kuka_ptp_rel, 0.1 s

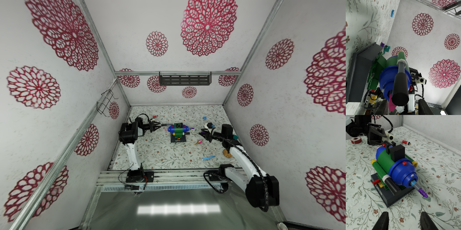R joints 2 56 32 -11 -49 -25, 268 -168 191, 53 77 -36, 82 -57 0, 35. L joints 7 124 53 55 87 -95, 398 180 105, 15 -99 0, 34 5 94, 34. Camera -137 65 878, 65 -1 -76, -2 -100 0

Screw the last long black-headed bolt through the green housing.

R: GRIP(35.4)
L: PTP_REL {A1 -0.72, A2 1.04, A3 0.16, A4 3.44, A5 -0.21, A6 -2.41}
L: GRIP(34.3)
